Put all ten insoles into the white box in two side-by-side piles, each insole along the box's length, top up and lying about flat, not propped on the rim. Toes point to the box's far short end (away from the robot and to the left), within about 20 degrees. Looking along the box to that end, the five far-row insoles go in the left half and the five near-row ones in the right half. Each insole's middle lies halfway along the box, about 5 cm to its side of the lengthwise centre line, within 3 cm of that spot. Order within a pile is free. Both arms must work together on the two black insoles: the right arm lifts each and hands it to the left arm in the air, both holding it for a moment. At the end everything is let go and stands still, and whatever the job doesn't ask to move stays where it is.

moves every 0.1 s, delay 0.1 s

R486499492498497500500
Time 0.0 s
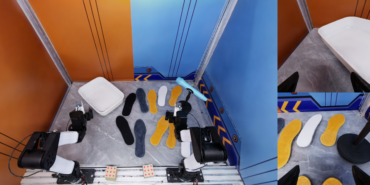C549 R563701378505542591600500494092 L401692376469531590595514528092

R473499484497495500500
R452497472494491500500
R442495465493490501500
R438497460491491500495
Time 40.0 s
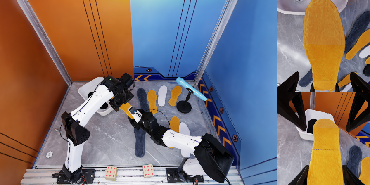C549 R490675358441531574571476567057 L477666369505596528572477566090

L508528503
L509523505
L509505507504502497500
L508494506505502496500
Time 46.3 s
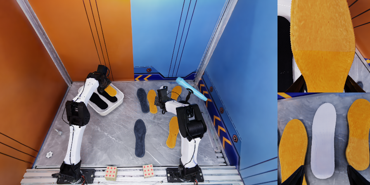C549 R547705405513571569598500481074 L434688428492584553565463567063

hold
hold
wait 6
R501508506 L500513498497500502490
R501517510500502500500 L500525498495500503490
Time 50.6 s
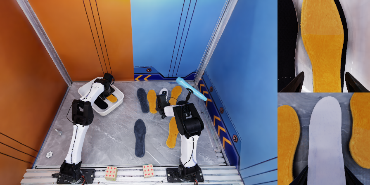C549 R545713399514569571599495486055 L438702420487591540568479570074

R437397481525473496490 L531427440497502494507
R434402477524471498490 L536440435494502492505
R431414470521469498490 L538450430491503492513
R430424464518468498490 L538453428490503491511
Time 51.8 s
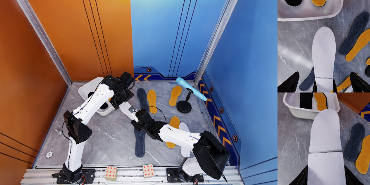C549 R493687356456560567571477567055 L478666371506596529575477562090

R483449506514496512490 L491489488499495498500
R483449507514497513490 L491488490500496498500
R483449507514498513490 L492488491500497498500
R484448507513498513490 L493485492501498498500
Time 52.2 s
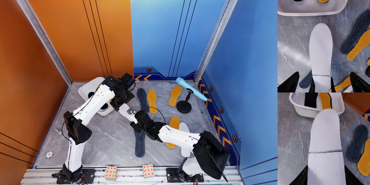C549 R493686355456560567569476568055 L477667370504596527573478565090

R484452507513498513490 L494486493
R486460509511499511490 L495491495
R488471508508499508490 L497498497
R491481506505500506490 L498503499
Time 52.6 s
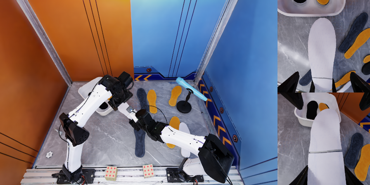C549 R490677356450551570570476567055 L476662368506595529572475565090

R495490504503500503490 L499504501
R498497502 L500504501
L500504502
L500504502
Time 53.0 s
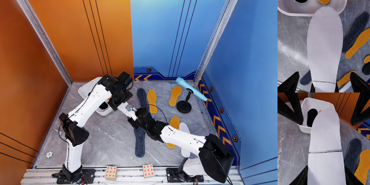C549 R489674357448547572571476567055 L476662367506596529572476565090

R501502500 L501503502
R501502500 L501504501
R501502500 L501503501
R501502500 L501503501
R501502500 L501503501
R501502500 L501503501
R501502500 L501503501
R501502500 L501503501
R501503500 L501502501
R501503500
R501503500
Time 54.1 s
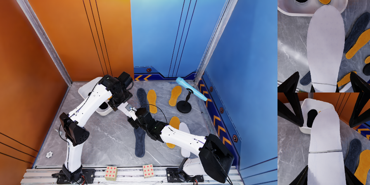C549 R489674357448546572571476567055 L476663368505596528572477566090

R501503500
R500503500
R500502500
hold
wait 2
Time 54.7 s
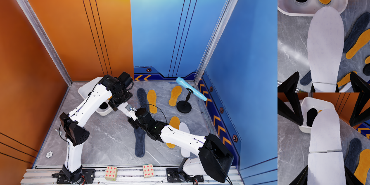C549 R489674357449547572571476567055 L476663368505596528572477566090

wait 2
L502509502501499498500
L503519503502499497500
L504524503503499497500
L506513506506499494500
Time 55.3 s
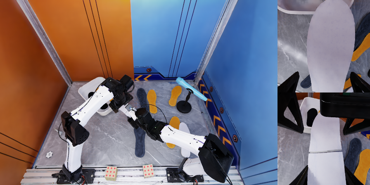C549 R489674357449547572571476567055 L475674367502597523572483567090

L509499508509499492500
L509494508509499492500
L507489506507498494500
L505486503506498495500
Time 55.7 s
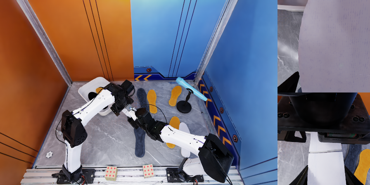C549 R489674357449547572571476567055 L477679369505596527572478566090

L504484501505499496500
L502485499504499496500
L501485499504499497500
L500485498503499497500
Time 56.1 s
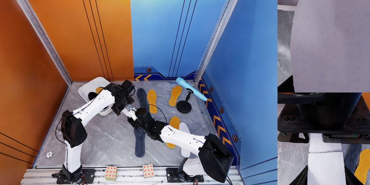C549 R489674357449547572571476567055 L478679370506596528571476566090

L500486498503499497500
L499489498
L500495499
hold
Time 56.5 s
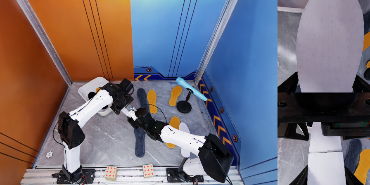C549 R489674357449547572571476567055 L477675370508595531570472566090

L500504500
L500504500
L500504500
L500503501
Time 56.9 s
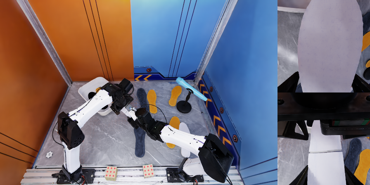C549 R489674357449547572571476567055 L477675370508595531569472566090

L500502501
L501502501
L501502500
L501502500
L500502501
L500502501500500501460
L500502500499500501460
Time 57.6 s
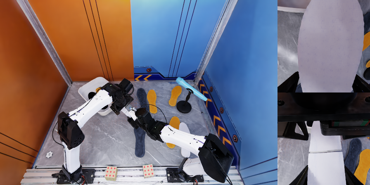C549 R489674357449547572571476567055 L477675370508595531569472566082

L501502500499500501471
L501502501500500501479
L500502501500500501479
L500501501500500500479
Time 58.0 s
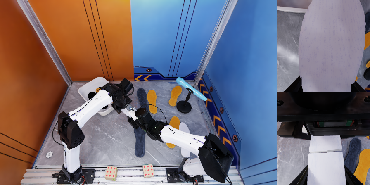C549 R489674357449548572571476566055 L477675370508595531569472566066

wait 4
R500499500500500501528
R500499500500500501528
R500499500500500501521
L501497500
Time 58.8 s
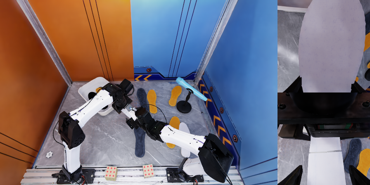C549 R489675357449548572571476566081 L477676370508595530570473567066

L500496500
L500496500
R508492487500501500500 L500496500
R516485474499502500500 L501497500
R520497464493511498500 L490497511
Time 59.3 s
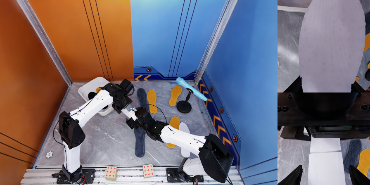C549 R489671355448546572570476567081 L477676370508595530570473567066

R523519462486521496500 L479497522
R524549466479529493500 L461500535500500502490
R527560471476534491500 L447503545500500503490
R529555475477537493500 L439512546498501506490
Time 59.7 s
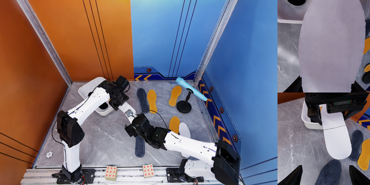C549 R491677342459557571579484559081 L467674379506594533567471569066

R529549475478539496500 L437519541496502507490
R530547473479539498500 L439522538496503508490
R531548470479538499500 L440523536496504508490
R532549463480537499500 L440525537497504508490
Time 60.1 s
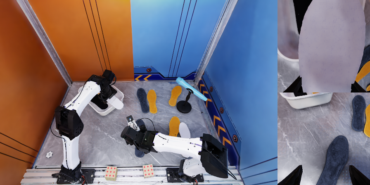C549 R492689334479572566592493538081 L448679392500595531566476572066

R532548458480536500500 L439527538497503508490
R529542458484531501500 L439528538497503508490
R527535462486527501500 L440528538498503508490
R525525474491519499500 L450523530498503508490
